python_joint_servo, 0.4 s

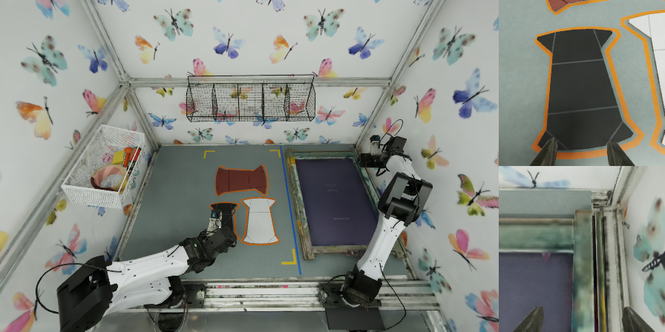R joints -27 137 114 -29 -18 -22, 560 -531 87, 67 1 -74, 1 -100 -1, 67. L joints -57 61 23 -22 -32 -43, 199 163 71, 68 -6 -73, -8 -100 0, 44. Camera -112 48 870, 63 0 -78, -1 -100 0
right.servo_j([-0.467, 2.392, 1.994, -0.514, -0.311, -0.386])
right.gripper.move(0.067)
left.servo_j([-0.988, 1.071, 0.404, -0.377, -0.559, -0.758])
left.gripper.move(0.044)

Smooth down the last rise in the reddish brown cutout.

left.servo_j([-0.367, 1.301, 0.497, 0.050, 0.123, 0.110])
left.gripper.move(0.028)
